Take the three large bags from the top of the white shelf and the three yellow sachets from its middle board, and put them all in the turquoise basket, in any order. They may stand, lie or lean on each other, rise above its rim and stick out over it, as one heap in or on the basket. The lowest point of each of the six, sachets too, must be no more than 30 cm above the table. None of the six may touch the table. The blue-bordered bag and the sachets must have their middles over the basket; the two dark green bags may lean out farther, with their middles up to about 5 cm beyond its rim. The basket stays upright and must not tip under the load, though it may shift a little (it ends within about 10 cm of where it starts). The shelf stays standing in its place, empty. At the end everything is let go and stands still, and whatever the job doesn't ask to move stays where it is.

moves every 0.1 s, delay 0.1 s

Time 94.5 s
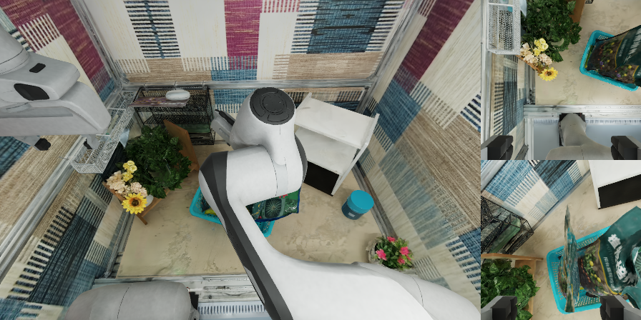C552 R500612344482587545575542449065e558581213 L420571312500600500600500503078e441571210

hold
hold
hold
hold
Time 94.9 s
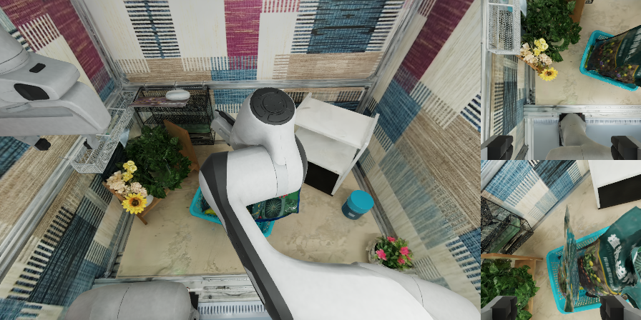C552 R500612344482587545575542449065e558581213 L420571312500600500600500503078e441571210

hold
hold
hold
hold
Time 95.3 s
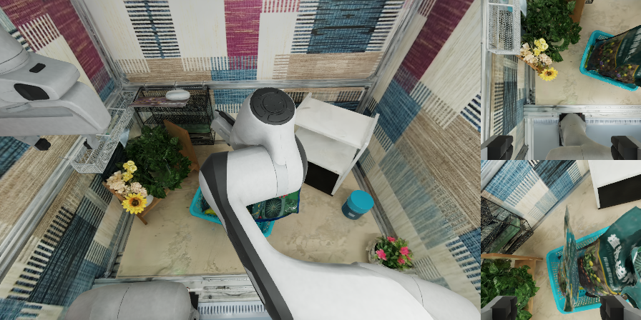C552 R500612344482587545575542448065e558581213 L420571312500600500600500503078e441571210

done
